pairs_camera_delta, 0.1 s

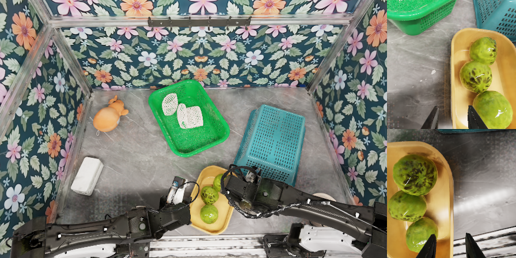R 160 251 836, -10 29 95, 91 41 -3, 34. L -31 246 844, 41 -20 89, 90 25 -36, 34. Camera 965, 0 -53 -85

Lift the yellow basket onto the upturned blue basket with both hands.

R: position x=-1 y=+5 z=-1 rotation rx=-1.4 ry=+0.7 rz=+1.4 grip=+1 | L: position x=+0 y=+0 z=+0 grip=-1
